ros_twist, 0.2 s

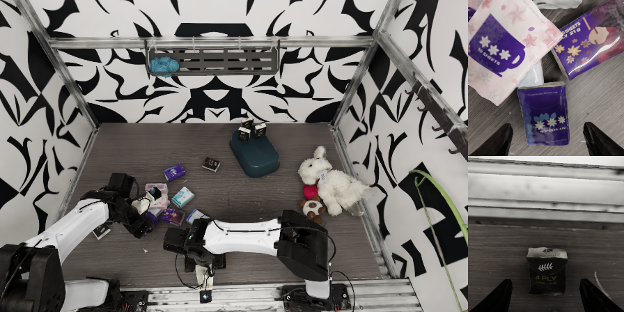R 98 28 46, 2 0 -100, -5 100 0, 66. L 241 249 48, 17 -18 -97, -70 -71 1, 72. Camera -117 -31 879, 61 -4 -79, -4 -100 2

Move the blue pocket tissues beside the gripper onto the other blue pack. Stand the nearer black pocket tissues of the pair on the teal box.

right_twist: {linear: {x: 0.002, y: 0.020, z: -0.053}, angular: {x: 0.01, y: -0.03, z: -0.15}}
right_gripper: {position: 0.067}
left_twist: {linear: {x: 0.029, y: -0.005, z: -0.049}, angular: {x: -0.01, y: -0.04, z: 0.19}}
left_gripper: {position: 0.072}
